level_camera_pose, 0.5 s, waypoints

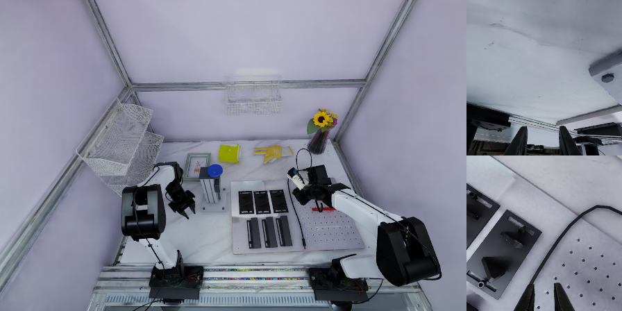R 269 780 439, -25 84 49, 81 -10 58, 16. L -210 799 347, 30 90 -33, 73 1 69, 30. Camera 879, -2 76 65, 100 3 0
R567695360475584549581490558016 L447700337530590467573501569030

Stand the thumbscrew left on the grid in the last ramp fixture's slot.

R608699373505565576600493500016 L447700337530590467572501569030
